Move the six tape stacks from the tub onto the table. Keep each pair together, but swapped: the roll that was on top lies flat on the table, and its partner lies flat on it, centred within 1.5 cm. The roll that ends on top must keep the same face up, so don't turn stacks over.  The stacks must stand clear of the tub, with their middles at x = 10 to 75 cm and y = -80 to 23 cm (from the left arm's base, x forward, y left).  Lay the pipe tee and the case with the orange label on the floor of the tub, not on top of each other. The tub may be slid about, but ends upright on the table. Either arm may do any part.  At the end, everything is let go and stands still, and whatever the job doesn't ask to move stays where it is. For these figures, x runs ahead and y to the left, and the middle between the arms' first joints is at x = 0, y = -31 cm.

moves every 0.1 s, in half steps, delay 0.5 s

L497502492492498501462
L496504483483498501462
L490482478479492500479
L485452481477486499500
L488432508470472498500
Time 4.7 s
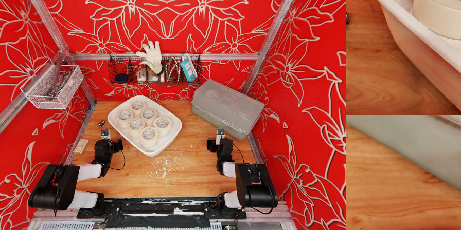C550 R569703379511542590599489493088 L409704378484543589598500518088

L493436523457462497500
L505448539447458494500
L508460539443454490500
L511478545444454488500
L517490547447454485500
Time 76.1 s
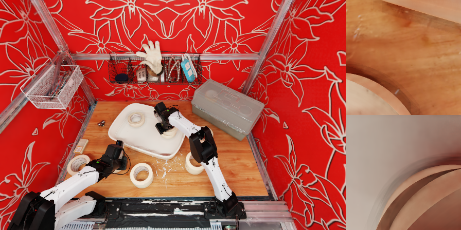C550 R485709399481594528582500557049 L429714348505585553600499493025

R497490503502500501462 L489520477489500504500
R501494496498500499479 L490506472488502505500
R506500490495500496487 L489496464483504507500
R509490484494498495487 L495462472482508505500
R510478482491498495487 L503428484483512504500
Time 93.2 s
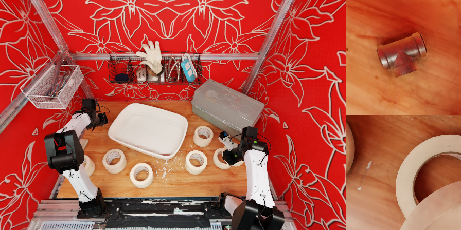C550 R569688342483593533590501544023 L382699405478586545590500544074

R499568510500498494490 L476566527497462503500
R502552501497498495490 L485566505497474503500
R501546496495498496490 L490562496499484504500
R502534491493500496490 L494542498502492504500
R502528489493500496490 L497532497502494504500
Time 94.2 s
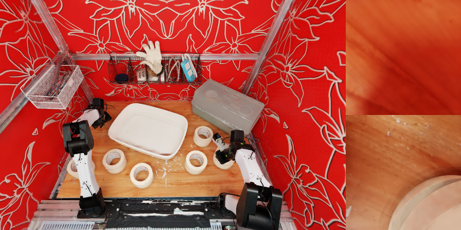C550 R565705350483592535590500544023 L374717419465587535571500571074

R502524489493500496490 L499518489
R502520491494500498528 L501516490
R502512494497500497528 L501510496
R501504496498500499519 L501504498499500502463
R499504486494500500500 L500502500500500500463
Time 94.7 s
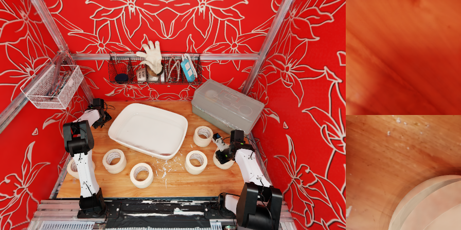C550 R565705350483592535590500544023 L374718420464586536570500571074

R496496478490498502500 L500502494497500500479
R494486471487498502500 L501504490496500499492
R492458464485496502500 L502482486496500499492
R490428462486494504500 L500462484496500499492
R494390458489492504538 L508426475491498498490
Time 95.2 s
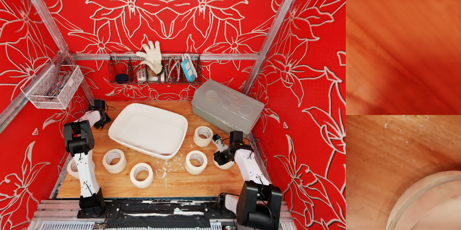C550 R566707350485593533590499544049 L374720419463586534570502572052

R496372444489492506538 L516392466489496498490
R502372440492492506521 L543346463492498501490
R505382440493492508500 L564308466
R509420438496492507500 L592288471510504504490
R513452440498492506500 L606288476516506503490
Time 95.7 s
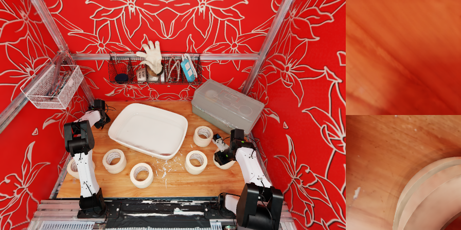C550 R565699347484594529589501545066 L374720418463587532569503572046

R515482444499498504500 L621344481519506503490
R514494459500504503500 L628402482518504500490
R504496474 L641466472511506499490
R495502482499500507500 L651502467510508498490
R489502485496498507500 L637512465507508498490
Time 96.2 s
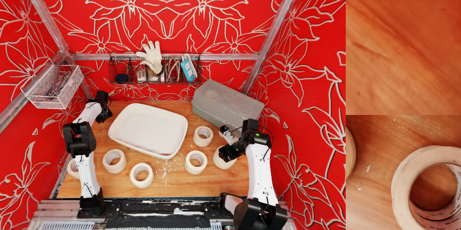C550 R569678342485594531589499546086 L386699415463588530571506570046

R489502485496498507500 L621502471510508498490
R489502485496498507500 L578482481510506498490
R488502487496498507500 L549476484507506498490
R491500489498498506500 L511470491506502500490
R492500491 L494466495506498500490
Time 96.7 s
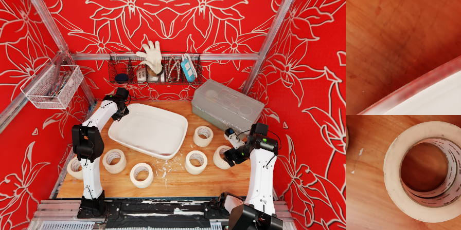C550 R573677338487593533590497544086 L417692412466586537578504563046

R497500495 L491464498507498501490
L491464498507498501490
L491464498507498501490
L489464498506498500490
L491466498507498498490
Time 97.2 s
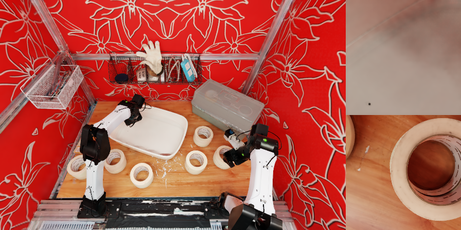C550 R572677337485594532590499544086 L433697408469587538582504557046

L494468498506498500490
L495478496
L497492497
hold
L500504500
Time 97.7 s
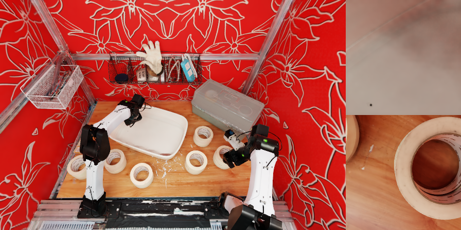C550 R572677336484594532589500545086 L433696408469587539582504557046

hold
hold
L502502504
L502502504
L502502504
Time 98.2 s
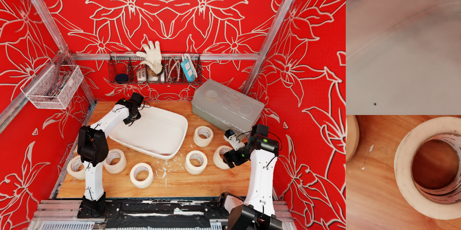C550 R572677336484594532589500545086 L432692407468586541581503558046

L502502504
L502504501
L500506500
L500508500
L500508500
L500508500
L500508500
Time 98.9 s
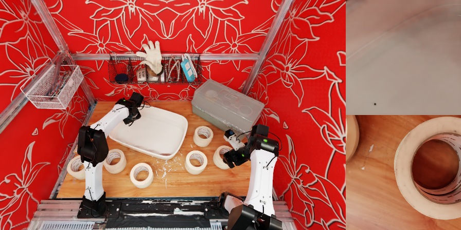C550 R572677336484594532589500545086 L432692408468585541581502558046

L500508500
L504518514505502497490
L508526528511504494490
L506562532511504494490
L502592531508504494490
L497610521503502497490
L495614514
L498592509500502497490
L500572506500504497490
L502546504500504497490
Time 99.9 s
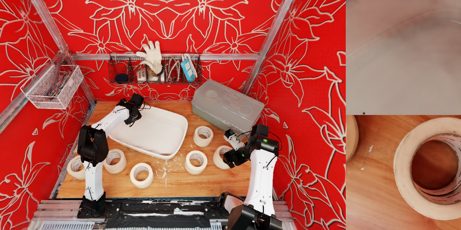C550 R572677336484593532589500545086 L433696410469584544581499558046

L501536498498504499490
L498526493
L498522490494504500490
L498518490493504499490
L499514492494504500490
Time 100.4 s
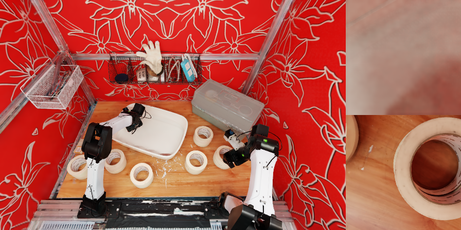C550 R572677336484593532589500545086 L431715410468585542581501559046

L498512493496504499490
L498512493496504499490
L499512492496504499530
L498512493496504499530
L499508492496504499520
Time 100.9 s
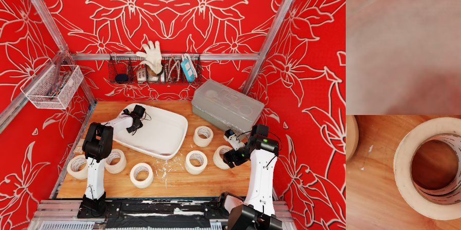C550 R572677336484593532589500545086 L431718410468585542581501559046

L499500492496502499500
L501484490493502499500
L500470484492502501500
L499436480489504501500
L500404479490504499500
L497366473494510498507
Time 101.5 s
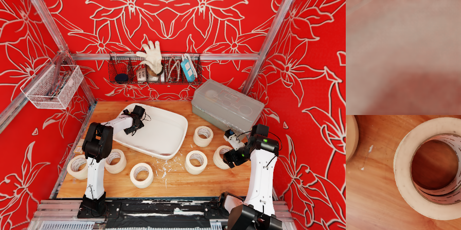C550 R572677336484593532589500545086 L430719409468585541581502558075

L493338465498514496507
L479338448507522492500
L469352438514526491500
L448404407511534491500
L439452388505538494500
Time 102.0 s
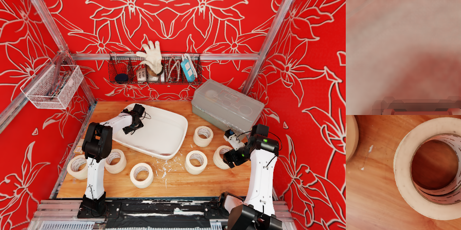C550 R572677336484593532589500545086 L430715407468588535582507557076

L426492384501544496500
L422502395503548497500
L412508412505550497500
L410510424510554498500
L398514440508554499500
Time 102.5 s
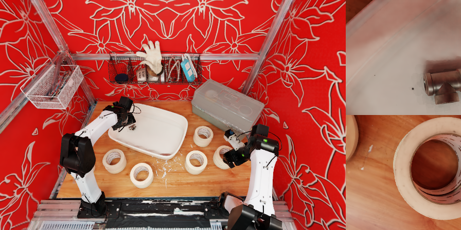C550 R572677336484594532589500545086 L422690394476587543588502547081

L392518453507554498500
L383512467505548497500
L379510474505544497500
L392508490503536497500
L400496508505530497500
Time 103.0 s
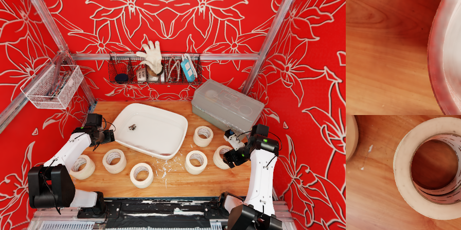C550 R572677336484594532589500545086 L399696370486590541596501529081

L426480521508520499500
L446476522510510501500
L477478517508506499500
L495482514507504498500
L507482514507504498500
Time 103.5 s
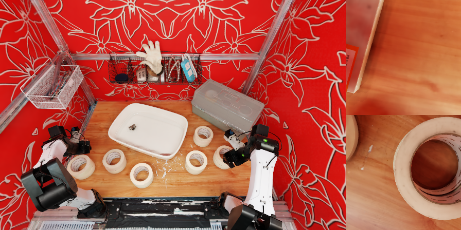C550 R572677336484594532589500545087 L370703359494592539599499517081

L507482514507504498500
L507482514507504498500
L507482514507504498500
L505484512507504498500
L505486510505504497500
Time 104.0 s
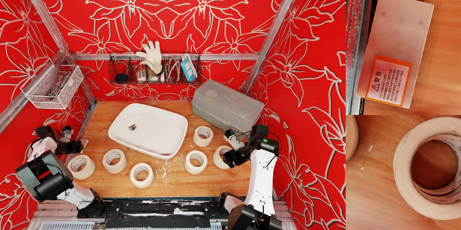C550 R572677336484594532589500545087 L360702360494592540599500514081

L503492505
L503496503
hold
hold
hold
hold
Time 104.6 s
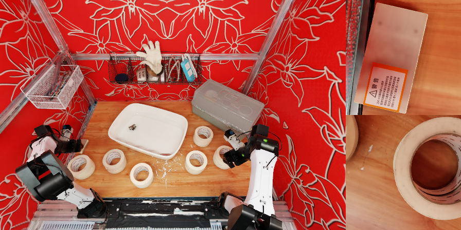C550 R572677336484594532589500545087 L361700361496591542599499512081

L496508510502496501506
L492514522503492503506
L478534550509484502500
L468556573513478503500
L464576575513476503500
L463582566513474506500
L470578540510478506500
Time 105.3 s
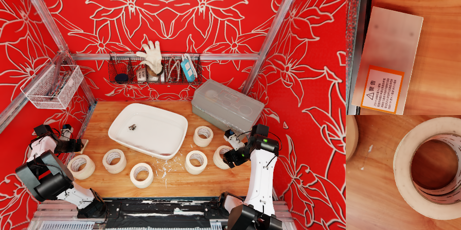C550 R572677336484594532589500545087 L361700362496590543599498512085

L477572523508484507500
L484552512506488508500
L488540508505492507500
L489524506503492505500
L492518503502494504500
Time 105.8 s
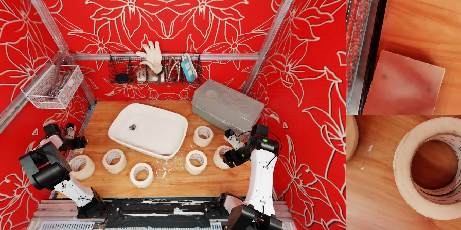C550 R572677336484594532589500545087 L357711373493588547598497520086

L496518499499494504500
L498518496497494503500
L500520494496494502500
L501520493497494500500
L501518493497496500460
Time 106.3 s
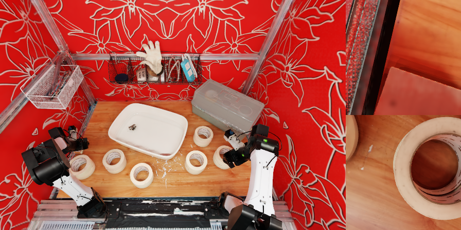C550 R572677336484594532589500545087 L355718375490586550597498523086

L500512494497498500460
L497502500499498502470
L499498502500500500489
L499498502500500500489
L499498502500500500489
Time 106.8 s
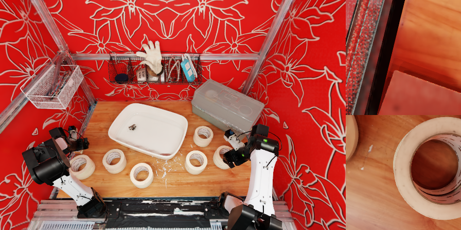C550 R572677336484594532589500545087 L355720375488586549597499525069

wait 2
L503500497
L505504494497500497490
L508488491495500496490
L511472488494500495490
L516442479491498492490
L518410473488496492490
L535370469493494496490
L550344470497492500490
L588356460500492503490
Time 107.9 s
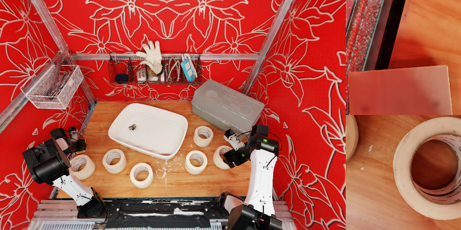C550 R572677336484594532589500545087 L355720374488587548597499526050

L614382451502492501490
L634424441500490500490
L643460431498488499490
L646488436497486500490
L645492449500484500490
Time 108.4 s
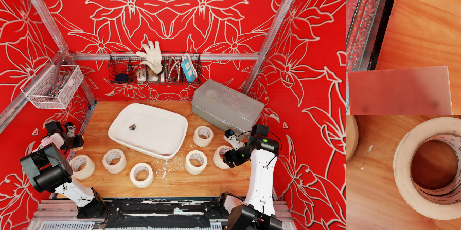C550 R572677336484594532589500545087 L361703372488589545596499528050

L645490486504486501490
L643488513507486501490
L639490545507490501490
L635488568507492501490
L621480593506494502490
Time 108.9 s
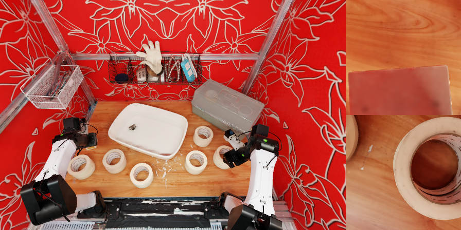C550 R572677336484594532589500545087 L391690365488587548597500525050

L613478604507496504490
L607480609507496504490
L606486606506496502490
L598492588506498502490
L589498575504498501490
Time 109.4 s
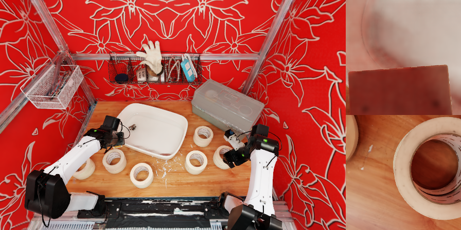C550 R572677336484594532589500545087 L426692370490588546598502517050

L562498544503500503490
L543498530503502503490
L516492512
L499486507
L492484503505496504490
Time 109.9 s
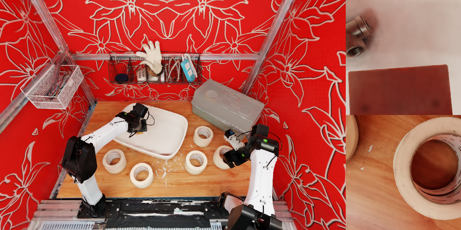C550 R572677336484594532589500545087 L452693392492587549599501514050

L492484503505496504490
L492484503
L492484503
L493486502
L495486503
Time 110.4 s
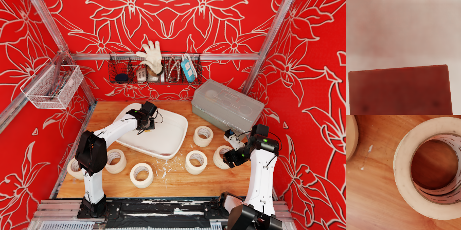C550 R572677336484594532589500545087 L461695397494587549599500511050

L497490500
L497492500
L500494500
L500496500
L500496500
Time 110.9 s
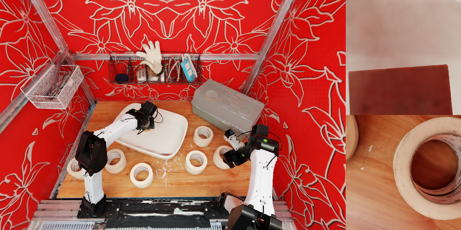C550 R572677336484594532589500545087 L460694397492586550599502513050

L500496500
L500496500
L500496500
L500496500
L500496500
L500496500
L500496500
L500496500
L500496500
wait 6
L509510514504502495490
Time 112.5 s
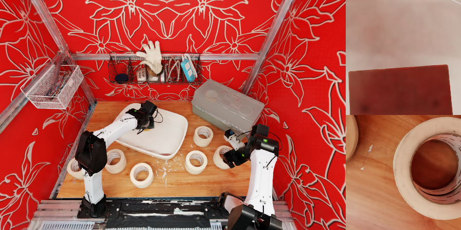C550 R572677336484594532589500545087 L459693397491586550599502513050

L517518526509504492490
L518552531511506491490
L515590529507506492490
L508614521500506497490
L503620518
L498616511496502502490
L495608503492500503490
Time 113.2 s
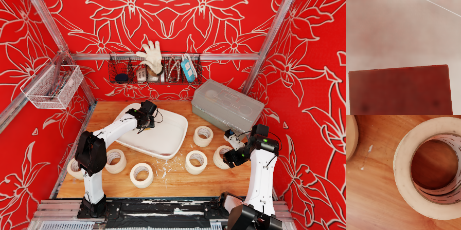C550 R572677336484594532589500545087 L461693400494584554599499513050

L496586499492500503490
L494570498492500503490
L491558492490500505490
L489552491489500506490
L489550491489500506490
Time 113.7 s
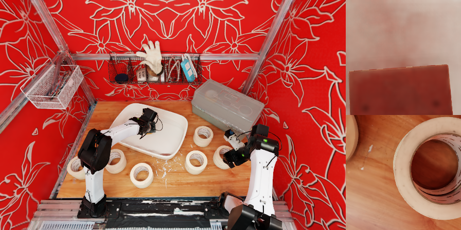C550 R572677336484594532589500545087 L461708400496584555599498511050

L489550491490500505490
L489548491490500505490
L489548491489500506490
L489542491490500505538
L492526493493500502538
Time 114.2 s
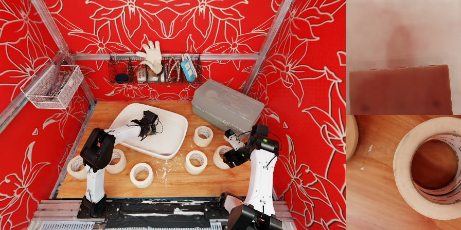C550 R572677336484594532589500545087 L461712400495584554599498511050

L494504495496502502525
L498494496
L499480492496504502500
L498468485493504502500
L494440471489508504500
L493408462487512502500
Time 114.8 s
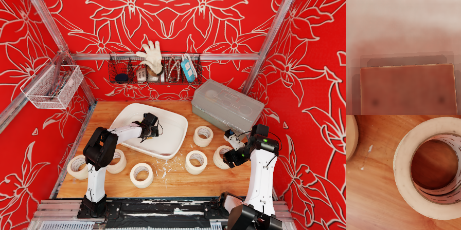C550 R572677336484594532589500545087 L459718399493586551599501512086

L482368439493522499500
L469342417495528496500
L452340391497532497500
L442358372493536499500
L440392359489540501500
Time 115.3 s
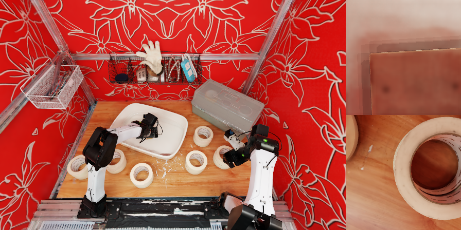C550 R572677336484594532589500545087 L458718396491588546599504510087

L438412355489542501500
L436442348489544501500
L436464346493546499500
L441492358493540499500
L448508375496534499500
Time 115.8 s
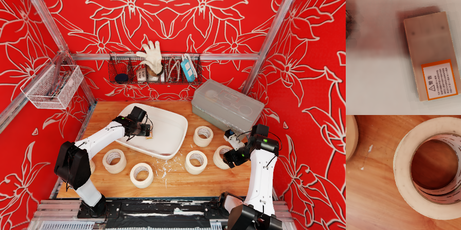C550 R572677336484594532589500545087 L451689382501588548600501495087

L462514416498520499500
L471512445501510498500
L488504471501506498500
L498498485
L505494488501504496500
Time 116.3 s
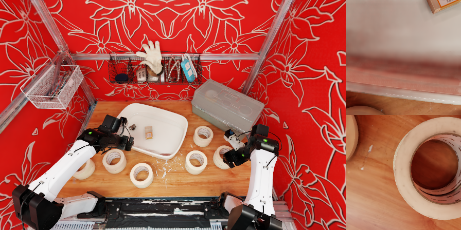C550 R572677336484594532589500545087 L435679354512588546596500473087

L505494491
L505494491
L505492491
L502494491
L501496493
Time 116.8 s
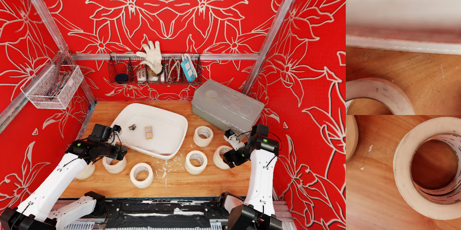C550 R572677336484594532589500545087 L431682348513588545596501471087

L501500496
L501502496
hold
hold
hold
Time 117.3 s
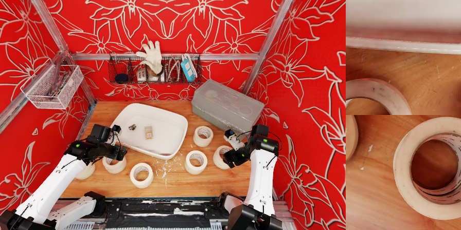C550 R572677336484594532589500545087 L431681348515587546595500470087

hold
hold
hold
hold
hold
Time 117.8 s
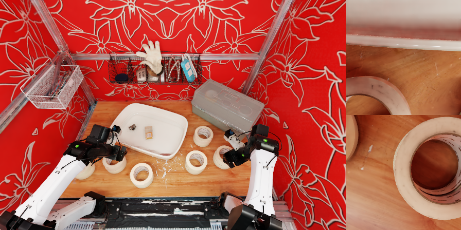C550 R572677336484594532589500545087 L431681347515588546595499470087

hold
hold
hold
hold
hold
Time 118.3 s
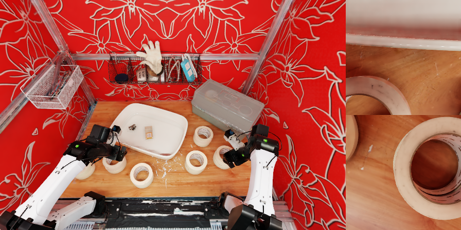C550 R572677336484594532589500545087 L431681347515588546595499470087

hold
hold
hold
hold
hold
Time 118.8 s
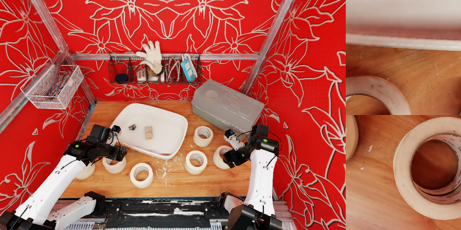C550 R572677336484594532589500545087 L431681347515588546595499470087

done
